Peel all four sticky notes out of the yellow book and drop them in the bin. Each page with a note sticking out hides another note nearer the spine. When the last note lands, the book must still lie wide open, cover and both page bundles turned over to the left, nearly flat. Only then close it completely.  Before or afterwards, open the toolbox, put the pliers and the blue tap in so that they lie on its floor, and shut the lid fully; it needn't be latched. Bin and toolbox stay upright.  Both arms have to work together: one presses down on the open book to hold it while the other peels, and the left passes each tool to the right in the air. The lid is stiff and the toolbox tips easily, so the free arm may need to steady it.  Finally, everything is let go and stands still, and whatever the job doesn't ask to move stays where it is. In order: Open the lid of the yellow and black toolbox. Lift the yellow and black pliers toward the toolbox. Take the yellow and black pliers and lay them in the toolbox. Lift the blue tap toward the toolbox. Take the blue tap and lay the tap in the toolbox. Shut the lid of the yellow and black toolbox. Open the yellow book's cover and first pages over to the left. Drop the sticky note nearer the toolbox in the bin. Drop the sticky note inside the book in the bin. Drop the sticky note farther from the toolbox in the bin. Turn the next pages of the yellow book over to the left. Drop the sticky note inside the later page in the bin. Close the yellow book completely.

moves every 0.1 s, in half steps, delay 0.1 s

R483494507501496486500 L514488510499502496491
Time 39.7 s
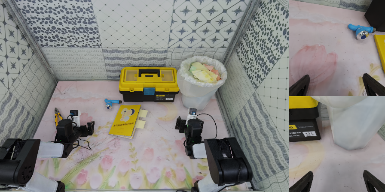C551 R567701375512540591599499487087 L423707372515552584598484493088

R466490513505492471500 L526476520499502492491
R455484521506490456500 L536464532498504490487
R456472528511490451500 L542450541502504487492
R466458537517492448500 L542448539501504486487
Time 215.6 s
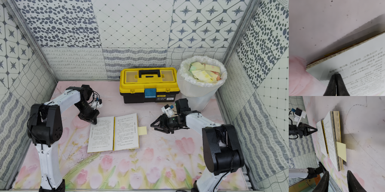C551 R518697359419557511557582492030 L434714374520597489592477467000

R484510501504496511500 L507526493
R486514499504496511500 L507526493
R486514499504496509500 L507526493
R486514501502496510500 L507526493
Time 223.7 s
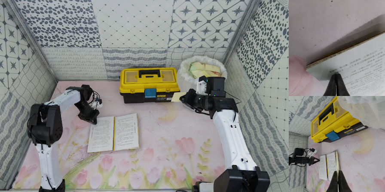C551 R550651373453562563576565493000 L434714374520597489592477467000

R520406529530492486500 L507526493
R528394540534494484500 L507526493
R518402529532492488500 L507526493
R520408531534492486500 L507526493
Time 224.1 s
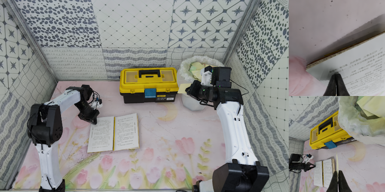C551 R556643379462562568582557494000 L434714374520597489592477467000

R523410536533490482500 L507526493
R532404549534492477500 L507526493
R521412539533490482500 L507526493
R523418538531490482500 L507526493
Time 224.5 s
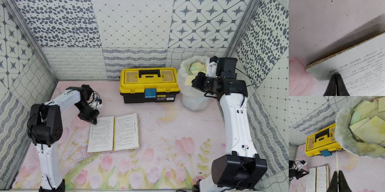C551 R563636386471562573588547495000 L434714374520597489592477467000

R527422544530490478500 L507526493
R538418560534490475500 L507526493
R523426547531490480500 L507526493
R525436546530490478500 L507526493
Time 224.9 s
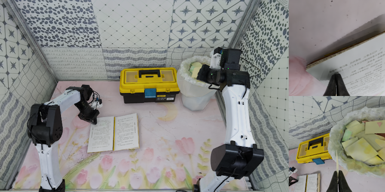C551 R571632394480561577593536495000 L434714374520597489592477467000

R528438550530490476500 L507526493
R538434564534490473500 L507526493
R528436554530488478500 L507526493
R529440556530488478500 L507526493
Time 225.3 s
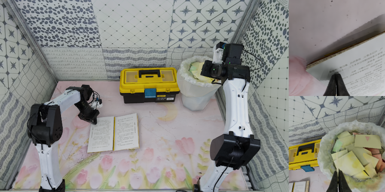C551 R579632402489561578597525494000 L434714374520597489592477467000

R529438560532488476500 L507526493
R537438568533490471500 L507526493
R527438556532490478500 L507526493
R507436537532488484534 L507526493
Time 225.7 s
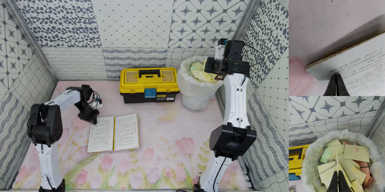C551 R586634410497560580599513494000 L434714374520597489592477467000

R492426520531486492534 L507526493
R484418513532484496523 L507526493
R482420512530484498500 L507526493
R480422512531484500500 L507526493
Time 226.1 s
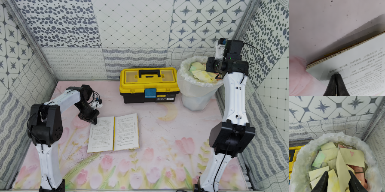C551 R589635413500560580599508493033 L434714374520597489592477467000

R480422512529484501500 L507526493
R459432489524488508500 L507526493
R437446465515492515500 L507526493
R418470444504496524500 L507526493
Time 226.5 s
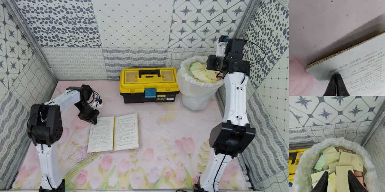C551 R588631413499556583600508495033 L434714374520597489592477467000

R428474450504498522500 L507526493
R428484452500500522500 L507526493
R432498450497502525500 L507526493
R426510443491504528500 L507526493
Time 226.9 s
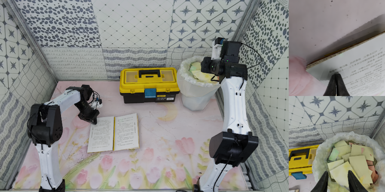C551 R578630405494556582599516496033 L434714374520597489592477467000

R438504453494502523500 L507526493
R440504450493502526500 L507526493
R437514445489504527500 L507526493
R427526436485504529500 L507526493
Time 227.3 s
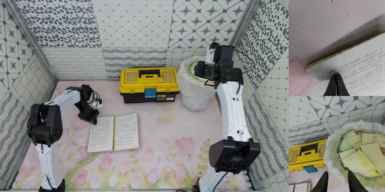C551 R570632399490559580596526494033 L434714374520597489592477467000

R435520447488502525500 L507526493
R439522448487500527496 L507526493
R441528448485500527500 L507526493
R430540442482498532500 L507526493
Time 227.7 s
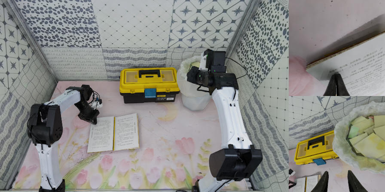C551 R561636392484563576593535490031 L434714374520597489592477467000

R438530451484498525500 L507526493
R436532453485496527500 L507526493
R434536451485494529500 L507526493
R425548445482492534500 L507526493
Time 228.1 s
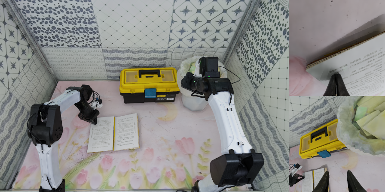C551 R553642386478568570589543486030 L434714374520597489592477467000

R437530459489492528500 L507526493
R437526465491492530500 L507526493
R433530466492490532500 L507526493
R423544459489488537500 L507526493
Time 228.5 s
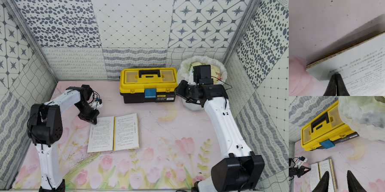C551 R546651380470571563585551483030 L434714374520597489592477467000

R437530467491488530500 L507526493
R438530471494488532500 L507526493
R436532471496486533500 L507526493
R426546465492484536500 L507526493
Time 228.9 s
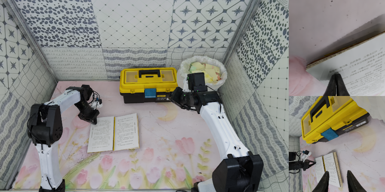C551 R539659376459572557579559482030 L434714374520597489592477467000

R438532471494486532500 L507526493
R436528475496484533495 L507526493
R437530477498484535495 L507526493
R429548470495480538500 L507526493
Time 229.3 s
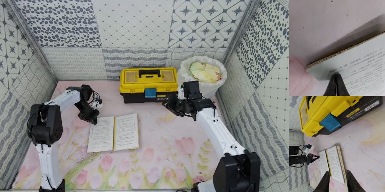C551 R532668372449569551572567482027 L434714374520597489592477467000

R440532475496484531500 L507526493
R439530479498482533500 L507526493
R436538482498482535500 L507526493
R430562474495478538500 L507526493
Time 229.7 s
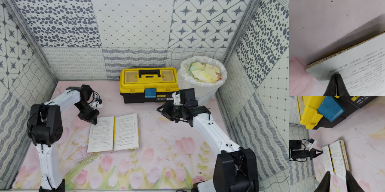C551 R525676369438564546564575484026 L434714374520597489592477467000

R443552476493482530500 L507526493
R443546478496482531500 L507526493
R439540481500480535500 L507526493
R437552477499478537500 L507526493
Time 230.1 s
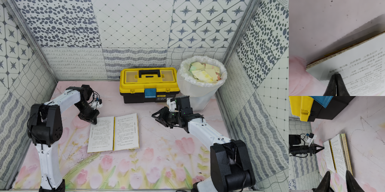C551 R518686367428557539556581484026 L434714374520597489592477467000

R445548476498480531500 L507526493
R451532479500482531500 L507526493
R454516482504484530500 L507526493
R458518481503484528500 L507526493
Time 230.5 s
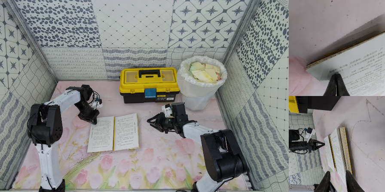C551 R512696365420550534548587485026 L434714374520597489592477467000

R463520478500486524500 L507526493
R467514478500486520500 L507526493
R471508477501486518500 L507526493
R473508477501486516500 L507526493
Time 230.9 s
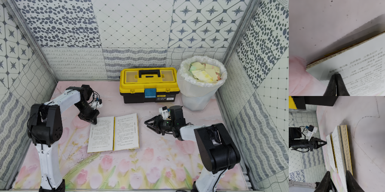C551 R509700365415543532541590487026 L434714374520597489592477467000

R477512474499488514500 L507526493
R476516472496488513500 L507526493
R478516471496488513500 L507526493
R481512473496488511500 L507526493
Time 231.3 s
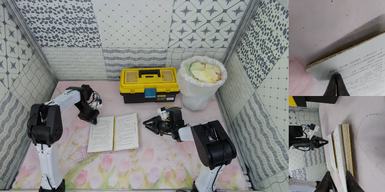C551 R507701365413539531537592489026 L434714374520597489592477467000

R485508474496490509500 L507526493
R487504474496490509500 L507526493
R489502474495490507500 L507526493
R489506472495490505500 L507526493
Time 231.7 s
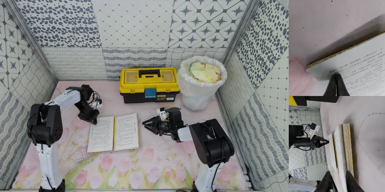C551 R506702365412537530535593490026 L434714374520597489592477467000

R491508471495490505500 L507526493
R491508475495492505500 L507526493
R495504485496494503500 L507526493
R497500494 L507526493
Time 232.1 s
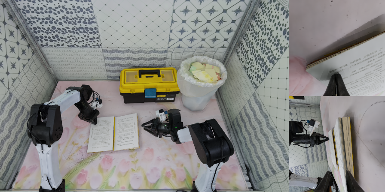C551 R505703362411536527534593489026 L434714374520597489592477467000

L507526493
L507526493
L507526493
L507526493
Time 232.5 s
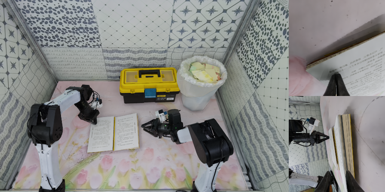C551 R505703361410535525533594489026 L434714374520597489592477467000

L507526493
R482516503 L507526493
R462534505 L507526493
R465532507 L507526493
R478516514 L507526493
R493490526509508502500 L507526493
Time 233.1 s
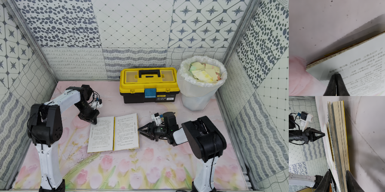C551 R500709358409537521535593487026 L434714374520597489592477467000

R493484528509508502500 L507526493
R491490526506508501500 L507526493
R486494525504506499500 L507526493
R482498522504506499500 L507526493
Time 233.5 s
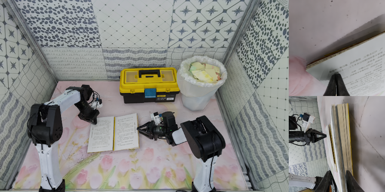C551 R498708360409536523534593488026 L434714374520597489592477467000

R481500520504506499500 L507526493
R483500517504506499500 L507526493
R479494516504504501500 L507526493
R481494516504504501500 L509526492
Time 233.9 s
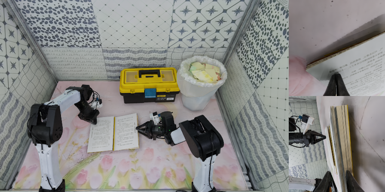C551 R497708361410536524534593487026 L434714374520597489592477467000

R481494516506502501500 L509526492
R482494514506502501500 L509526492
R482494512506500501500 L509526492
R482488512506500501500 L509526492
R479482510506500501500 L509526492
R478472510506500501500 L509526492
R475462509506500501500 L509526492
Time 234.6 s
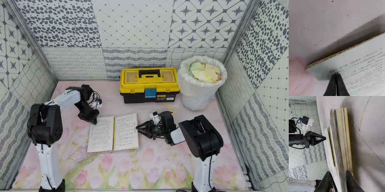C551 R497708362410537525534593486026 L434714374520597489592477467000

R471448507506500501500 L509526492
R467434506509500502500 L509526492
R467434506509498504500 L509526492
R471440507511496506500 L509526492
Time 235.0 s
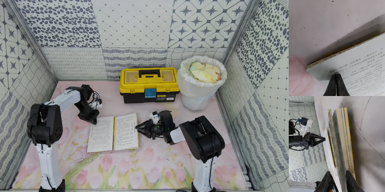C551 R495706362411539525536592485026 L433714374520597489592477467000

R490460512507502505500 L509526492
R500476512 L509526492
R502478512 L509526492
R504478511 L509526492
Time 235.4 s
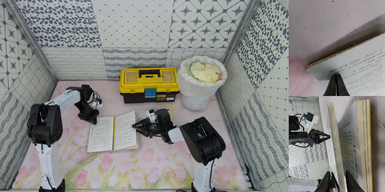C551 R492703361410537523535593488026 L433714374520597489592477467000

R502478512 L509526492
R502480510 L509526492
R501488508 L509526492
R501496506 L509526492
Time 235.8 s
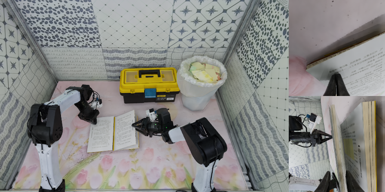C551 R492700362410535524533594489026 L433714374520597489592477467000

R501500506 L509526492
L509526492
L509526492
L509526492
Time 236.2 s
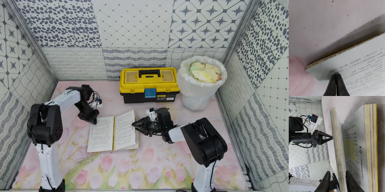C551 R492700362410535525533594489026 L433714374520597489592477467000

L509526492
L509526492
R489490498499504496500 L509526492
R479478498500508492500 L509526492
R467464496502514487500 L509526492
R456454494503518485500 L509526492
